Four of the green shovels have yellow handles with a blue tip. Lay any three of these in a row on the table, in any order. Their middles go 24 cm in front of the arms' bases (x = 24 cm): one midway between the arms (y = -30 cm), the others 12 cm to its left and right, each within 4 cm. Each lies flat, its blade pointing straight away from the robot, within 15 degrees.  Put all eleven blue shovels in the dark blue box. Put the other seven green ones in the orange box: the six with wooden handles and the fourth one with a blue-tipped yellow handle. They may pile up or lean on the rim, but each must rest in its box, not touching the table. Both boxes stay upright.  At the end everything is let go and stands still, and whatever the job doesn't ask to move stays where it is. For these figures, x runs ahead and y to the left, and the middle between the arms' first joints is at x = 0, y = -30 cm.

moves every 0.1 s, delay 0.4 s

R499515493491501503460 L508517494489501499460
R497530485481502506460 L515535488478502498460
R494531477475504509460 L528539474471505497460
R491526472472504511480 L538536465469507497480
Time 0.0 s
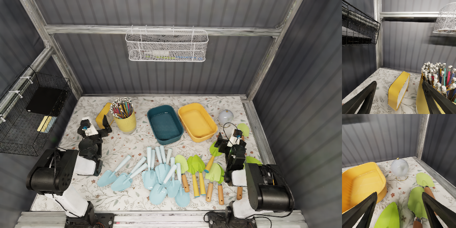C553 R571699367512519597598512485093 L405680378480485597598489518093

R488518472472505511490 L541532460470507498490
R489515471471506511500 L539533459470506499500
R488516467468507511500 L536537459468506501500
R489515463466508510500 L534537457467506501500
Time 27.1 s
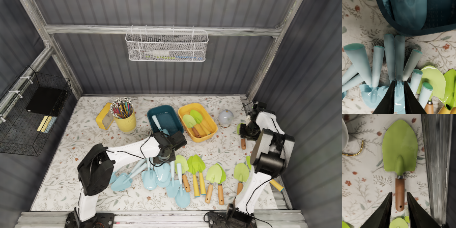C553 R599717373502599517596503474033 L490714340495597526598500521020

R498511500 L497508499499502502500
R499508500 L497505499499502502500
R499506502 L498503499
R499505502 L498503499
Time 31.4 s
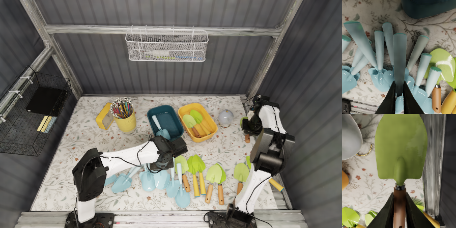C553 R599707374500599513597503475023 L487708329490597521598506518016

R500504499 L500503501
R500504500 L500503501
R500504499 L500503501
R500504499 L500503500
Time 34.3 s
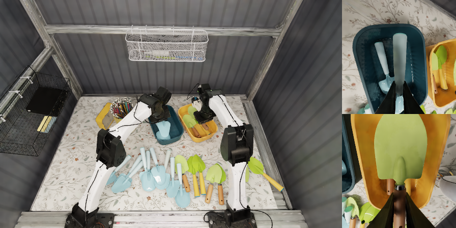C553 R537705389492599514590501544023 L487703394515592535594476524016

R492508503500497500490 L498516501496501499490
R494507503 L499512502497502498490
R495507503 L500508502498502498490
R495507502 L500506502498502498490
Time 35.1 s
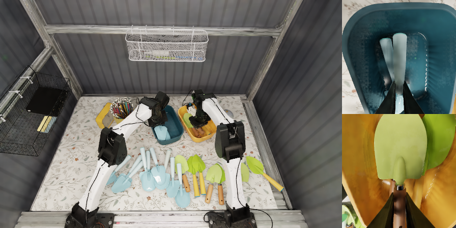C553 R534715388493600507589503546023 L483713393510595528595482526016

R499499502 L502499501
R500498502 L502497501
L501497501
hold
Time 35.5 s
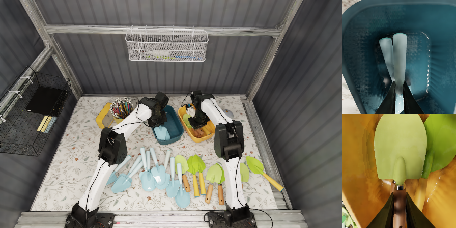C553 R533717388493600506588503548023 L483715393511596526595482526016

hold
hold
R500500499499500500514 L500499500501499500514
R500500499499500500511 L500499500501500500511
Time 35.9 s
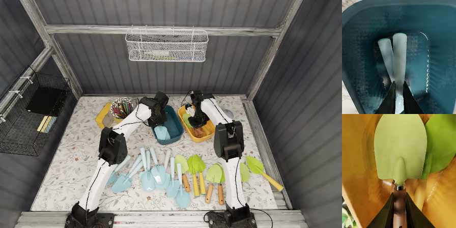C553 R532717389493600507587503548023 L483715393512596526595481525016

R500500499499500500509 L500500500500500500509
R501502497
R501503496
R501503496
R501489496501501501500 L498485500503498498500
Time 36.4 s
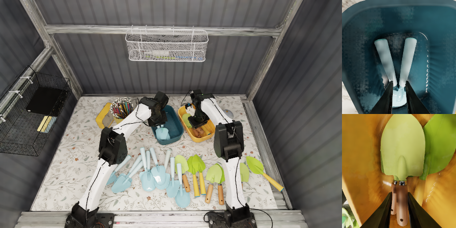C553 R532716390493599508587503548033 L483715394512596526595481525027

R501475496504503501500 L496470501505497497500
R503449490508509503500 L492442496509493495500
R504423484511515505500 L490411495515489491500
R508420463508523505500 L489410471514486492500
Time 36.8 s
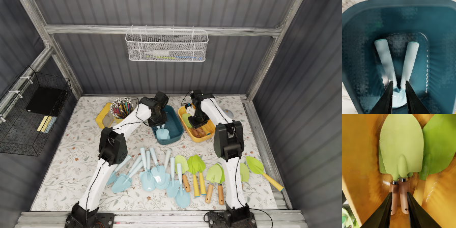C553 R532716389493599507587503548033 L483715394512596526595481525027

R510431445503529504500 L490422452511485494500
R512467427495531502500 L493456432504487498500
R511493423491531500500 L501483421500490501500
R512508421491530499500 L503500417498492503500
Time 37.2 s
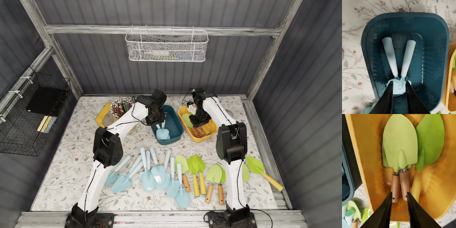C553 R533706386492599512591502542033 L481703390515594531593476528027

R512509423494530499500 L501502418499493504500
R513505424499530500500 L500500424501494502500
R512503427502530500500 L501501427503496501500
R513505425503529499500 L501517451502496503500
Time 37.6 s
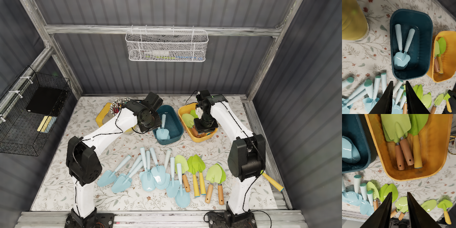C553 R536696365493599508598505517033 L478689367513593534590475536027

R513508424502529499500 L501533475500497505500
R512509432502524499500 L499536496499496506500
R512508442502519499500 L495533503498497507500
R508505461502512499500 L496520504500498505500
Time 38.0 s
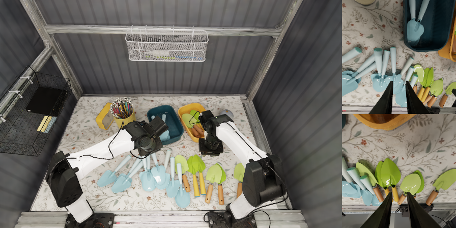C553 R541700337497600500600503491033 L479692339509595530591480535027

R506505472502506499500 L496510504501498504500
R504503485502503499500 L495504503502498503500
R504503492501503499500 L495504503502498503500
R504501496501503499500 L495504503501498503500
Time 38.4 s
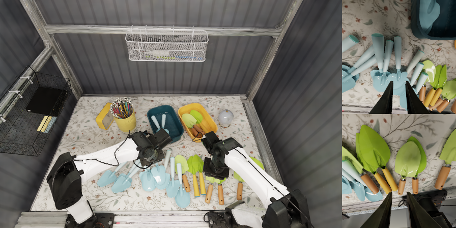C553 R544703315497600501596503473033 L479702334505596526592486536027

R504501497 L494504502501498503500
R504501497 L494504502501498503500
R504501497 L495503501500498503500
R504501497 L497502501
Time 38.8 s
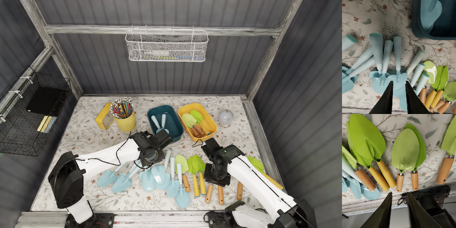C553 R544704311497600502596503471033 L480702334505596527592485536027

R503500499
R503500500
R502500500 L500498500
L501498500
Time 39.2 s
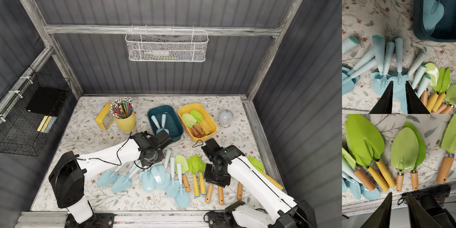C553 R544704310497600502595503470033 L479704335502596528592487537027

L501498500
L501498500
L501497501
L501497501
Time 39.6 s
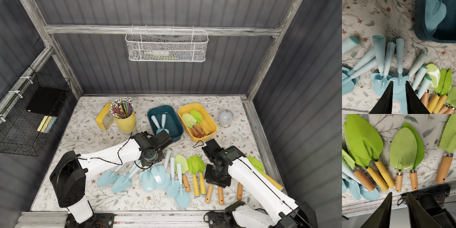C553 R545704310498600502595502469033 L478704335501596528592488538027

L502497501
L502498501
hold
hold
hold
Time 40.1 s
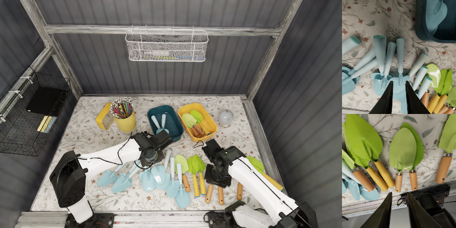C553 R545704310498600502595502469033 L478704335501596527592488538027

R496510505503502502500 L507507507502502496500
R493519511506505503500 L513514513504503494500
R492530511506506503500 L512527515504503494500
R491535512506505504500 L508540513502504497500
R492532510505502503500 L503541509499503499500
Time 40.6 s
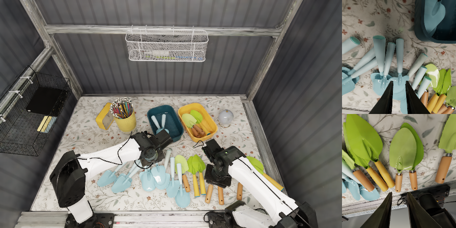C553 R545704310498600502595502469033 L479704335501596528592488538027

R493527508503500502500 L501535506499503500500
R493519508503500502500 L502525504
R494515507503500502500 L501521501499502499500
R496512505502499501500 L500518499498502500500
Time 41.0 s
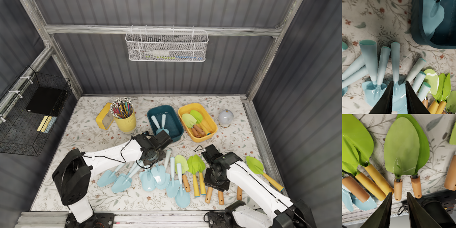C553 R545714309499600503593502464033 L480710339504595531591484537027

R497509503500499500500 L498517497497502501500
R497506503 L497515495497502501500
R497503503 L497513494497502501500
R497502504 L498511494497502501500
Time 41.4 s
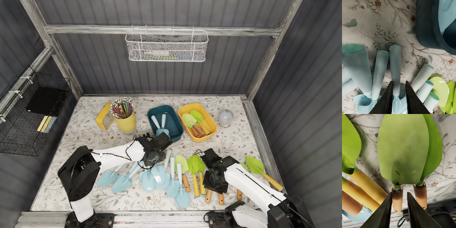C553 R545720308498600503593502464033 L480717342504595531591484537027

R497502504 L499510494497502501500
R497502504 L499510494497502501500
R497502503 L499509495498502500500
R497501503 L499507495
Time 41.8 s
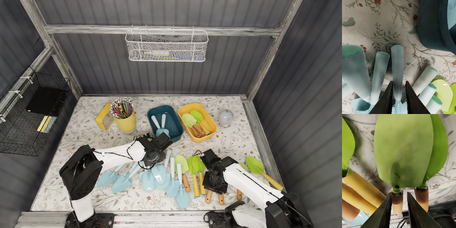C553 R545722308499600502593502464033 L480718342504595531591484537027

R498501502 L499505496
L501501499
hold
hold
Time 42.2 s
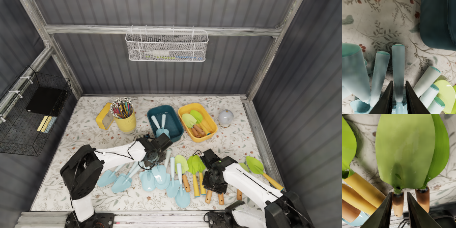C553 R545722309499600502593502464033 L479720341503596529592485537027

hold
hold
hold
R500500500500500500467 L499500500500500500473
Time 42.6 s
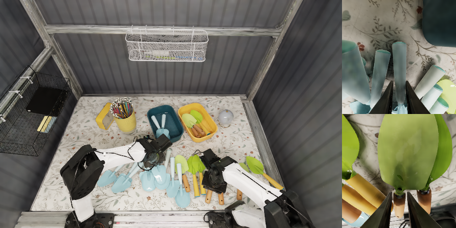C553 R545722309498600503593503464033 L479721340504596529592485536027

R500500499500500500467 L499500500500500500473
R500500500500500500479 L499500500500500501483
R500500500500500500479 L499500500500500501483
R500500500500500500479 L499500500500500501483
hold
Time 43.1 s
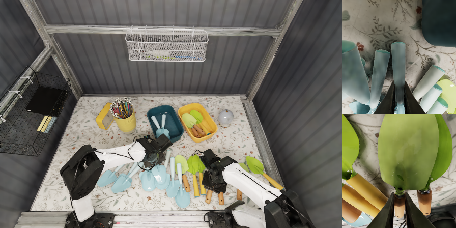C553 R545722309498600503593503464022 L480721341504596529592485536018

hold
R503495495498501499490 L496496497498500502490
R506489490496501498490 L492492494497500504490
R507478487495501497490 L492480493497500504490
R507467487494501497490 L491470492496500504490
R504454494497501499490 L496454496499499501490
R502448497 L499442500
R499455501501500501490 L505443505504499496490
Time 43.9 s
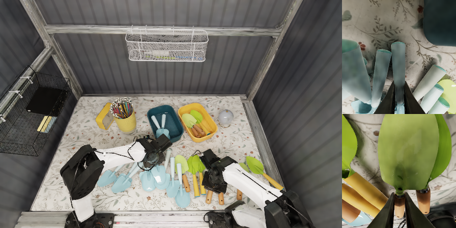C553 R545722308499600501593501464022 L479720340503596527592487536018

R497466504503500502490 L508450508505499494490
R499481500 L505468504504499495490
R500488498 L502480501503500497490
R501492498 L501485501502499497490
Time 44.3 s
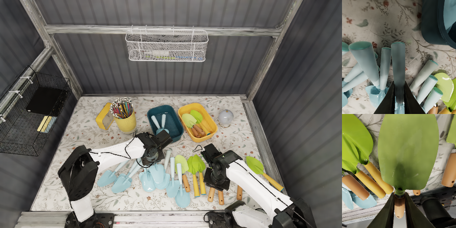C553 R545709309499600501594501465022 L478711339500597525593491536018

R500492499 L502485501503499497490
R499492501 L503485502503499497490
R499492501 L503484502503499496490
R499494501 L503485503503500497490
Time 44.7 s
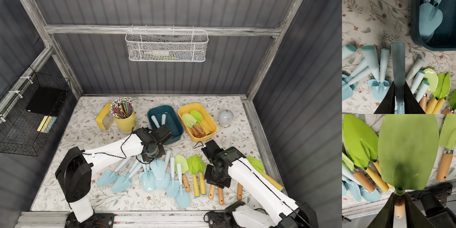C553 R545704309499600502594502465022 L479705340501596526593489536018

R499496500 L504488503503500497490
L503494502
hold
hold
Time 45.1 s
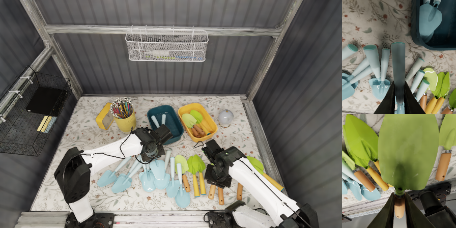C553 R545703309498600503594503465022 L479703340502596527592488536018

hold
hold
hold
hold
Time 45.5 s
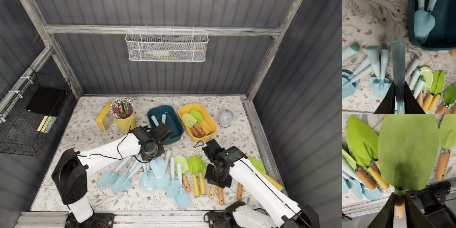C553 R545702309498600503594503465022 L479700340504596528592486536018

hold
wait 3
R503488495497498499490 L498490497500501499490
R507475490495495497490 L497478495500502498490
R504458508497488498490 L502459510502503493490
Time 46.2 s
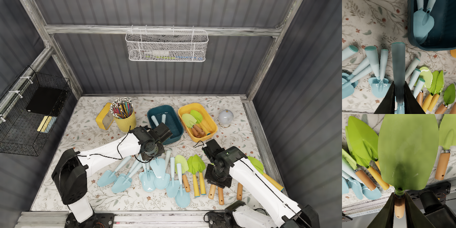C553 R545702309498600503593503465022 L480700341504596529592485536018

R501450524499482498490 L508443525504503487490
R497468551500477498490 L512459549503503486490
R496489569501475497490 L511485563500503488490
R498511573498474495490 L510518566494504493490
R498519575499474496490 L511539564490506496490
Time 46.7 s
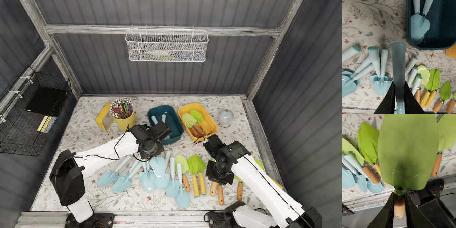C553 R544692311497600504595504470022 L480694342508595530592481535018

R499519573499475497490 L514540563492509494490
R501518571498476497490 L515531564495510492490
R501518571498476497490 L513528565498510490490
R501520570497475497490 L511530566500510490490
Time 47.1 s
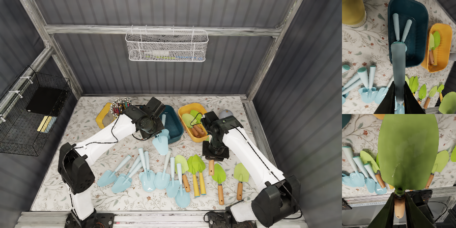C553 R541687332498600501599502489022 L482686364518592534587469537018

R502521569499475497490 L501542545496508494490
R502521569499475497490 L493551526492506497490
R502524567502475497490 L490549504489504500490
R501527567503475498490 L492539498491502501490
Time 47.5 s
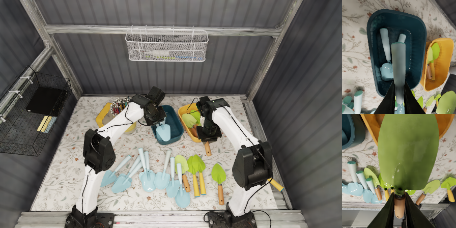C553 R538693356500600499599501511022 L485696388526591532586464535018

R498537544499479497490 L496526496493502500490
R494545525494482497490 L498521496494502500490
R494545503491488496490 L498521496494502500490
R494539497491492496490 L499520496495502500490
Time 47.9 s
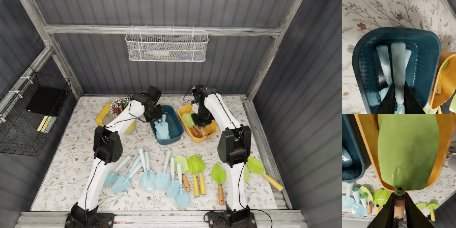C553 R536699380500600504594499533022 L482709398527593526586464536018

R494527495493495497490 L499517497496502499490
R495520496495496498490 L500514498496502499490
R499514497496497498490 L500514498496502499490
R503511497497498499490 L500512498497502499490
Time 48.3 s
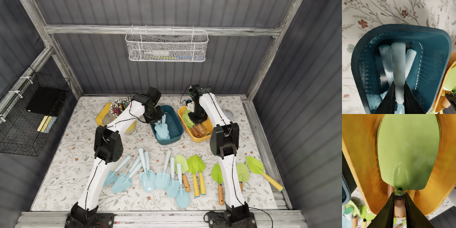C553 R534711390501600502589498546022 L481712397526593524587466537018

R503510497497498499490 L500511498497502499490
R503510497497499499490 L500507499
R503510497497499499490 L500506499
R503510497497499499490 L500504499
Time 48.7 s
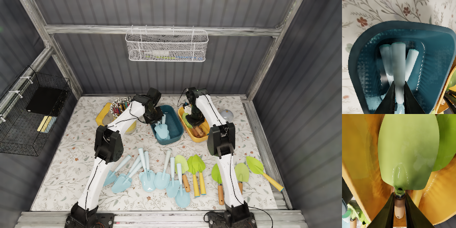C553 R531714389502600499587499549022 L481713397526594523587467537018

R503510497497499499490
R503510497497499499490 L500498500
R503508498 L500498500
R502504500 L500498500
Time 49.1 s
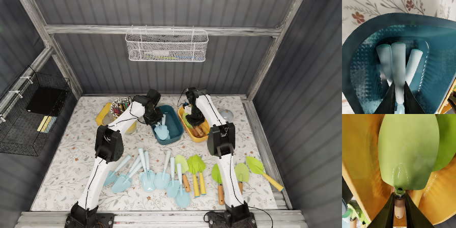C553 R531714389502600499587499549022 L481716397527594521587467536018

L500498500
L500498500
L500498500
L500498500
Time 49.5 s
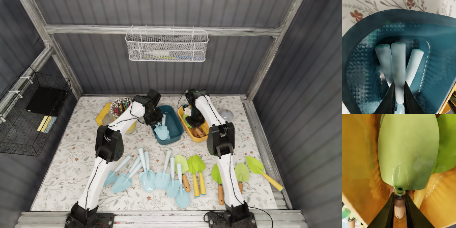C553 R531717388503600496587500550022 L481716397527594520587467536018

L500498500
L500498500
L500498500
hold
L500498500
L500498501
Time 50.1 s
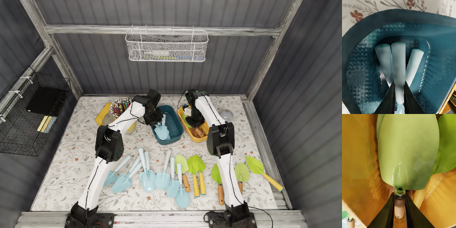C553 R532717388503600496587500550022 L481716397527594520587467536018

L500498501
L500498501
hold
hold
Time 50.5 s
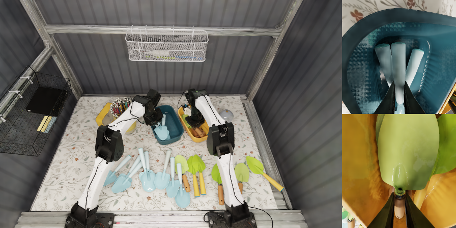C553 R531717389503600496587500550022 L481716397527594520587467537018

hold
hold
R500499500500500500514 L500500501501500500514
R500500500500500500511 L500500501501500500511
R500500500500500500509 L500500501501500500509
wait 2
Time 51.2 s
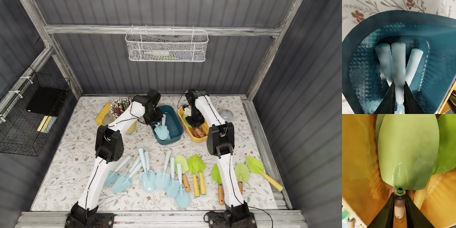C553 R531717388503600496587500550022 L481715397527594520587467537018

hold
R500488500503501501500 L496487497501499499500
R499475501506501502500 L493472497503499499500
R499451497511504504500 L488445495508498498500
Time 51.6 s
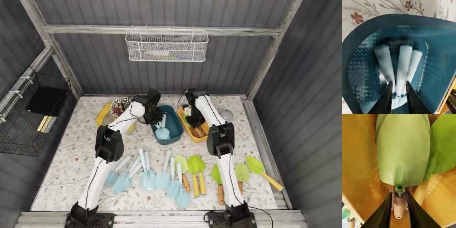C553 R531717389503600497587500550033 L481715397528594521587466536029

R498424495517506506500 L483419497513498496500
R503418478515511506500 L482404490518499497500
R508426463512515506500 L482400487522500498500
R514460445502517503500 L492428465517504503500
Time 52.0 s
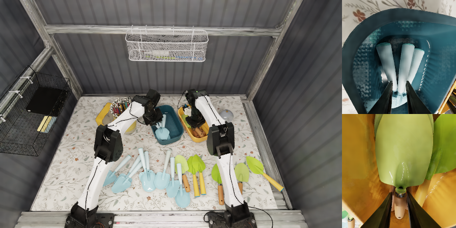C553 R532717388503600496587500550033 L480714396528594521587466536029

R516488439496518502500 L504454449513508507500
R516504438497519502500 L516490435506513511500
R515508439500519503500 L528510428502518513500
R516504439505520504500 L530519429501520514500
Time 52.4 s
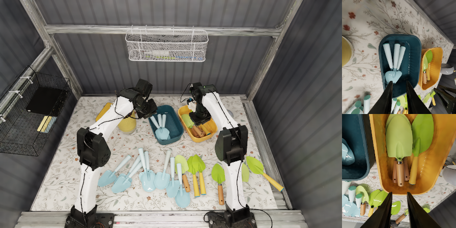C553 R534696378500600505591498542033 L474686391531588536585457532029

R516501441509520505500 L528520433502520514500
R517503438510520505500 L528522437504520513500
R518506435509520504500 L529526440504520511500
R519508432506519504500 L523534462502515510500
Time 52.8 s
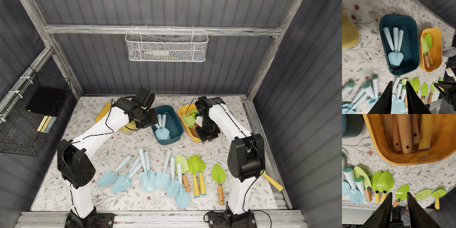C553 R541699354503600493596499527033 L479682368528590535592465518029

R520509430504518503500 L518541482500509509500
R518509439503515503500 L511536499499504507500
R515509447502512502500 L504536505497501508500
R510507464502508502500 L501525503498501506500
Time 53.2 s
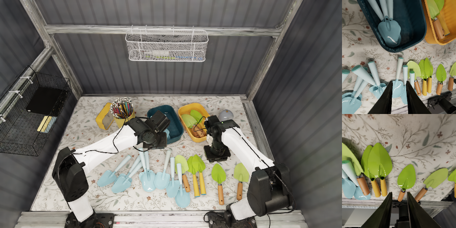C553 R548701329501600497599500510033 L488692345523594527597478496029

R507506476502505501500 L500514502499501504500
R504504488502503501500 L501506502
R502503494 L500505501
R501502496 L500505501
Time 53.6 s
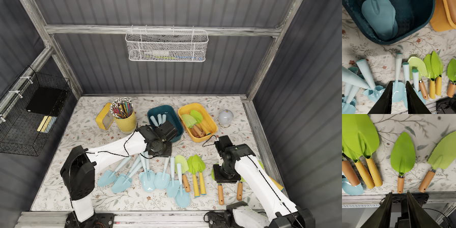C553 R553703311499600500600501498033 L491701342519595523598483491029

R500502497 L500505501
R500502497 L500505501
R500501498 L500504501
hold
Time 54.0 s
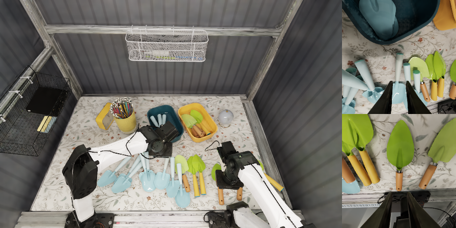C553 R555704306498600502600502495033 L491703342518596522598484491029

hold
L501498501
L501498501
L501498501
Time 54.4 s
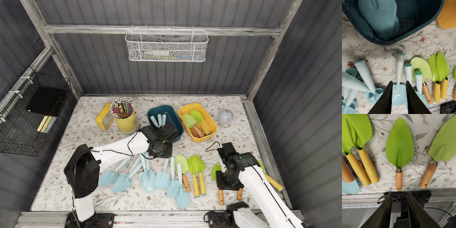C553 R555705305498600502600502494033 L491705342516596522599486491029

hold
hold
hold
hold
R498510507504500501504 L498505493501500504500
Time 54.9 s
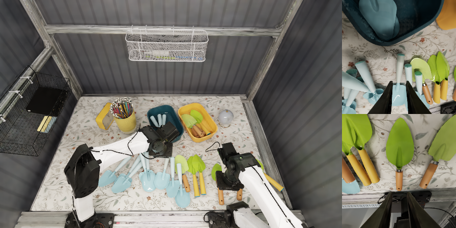C553 R555705305498600502600502494033 L491705342516596523599486491029

R496520514507500502500 L496509486503500508500
R496531514506500502500 L499516477503501510500
R495536514506500501500 L501522468503503510500
R496532511504500501500 L501532474501503508500
R497528508503499500500 L501538485501502506500
